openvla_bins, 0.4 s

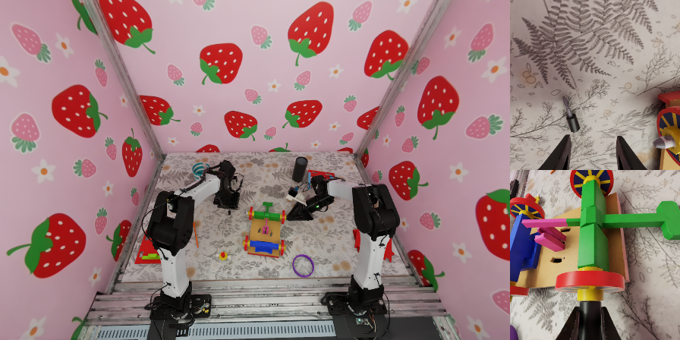R 156 206 909, -80 52 29, 10 -36 93, 19. L -103 166 931, 19 57 80, 96 6 -27, 39. Camera 863, 1 -67 -74

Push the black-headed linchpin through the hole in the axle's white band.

128 128 128 128 128 128 0 125 126 131 105 94 116 101
